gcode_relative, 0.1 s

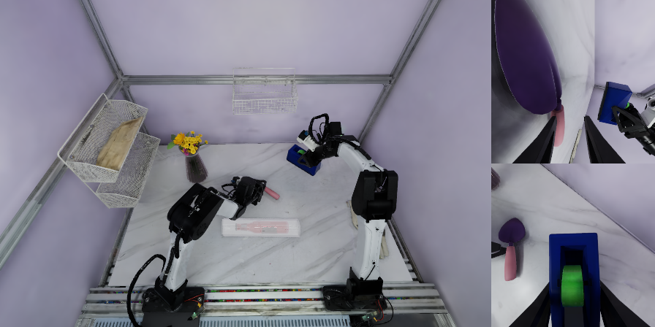R 536 -209 126, 41 48 -78, 74 -67 -2, 59. L 437 -20 49, 71 -54 -45, 37 -26 89, 40. Camera -128 65 882, 64 -1 -77, -1 -100 0

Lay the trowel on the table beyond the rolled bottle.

T1 G91 G1 X0.0 Y0.0 Z0.0 A0.0 B0.0 C0.0 S17.4
T2 G91 G1 X0.2 Y0.2 Z0.7 A0.0 B0.0 C0.0 S39.8
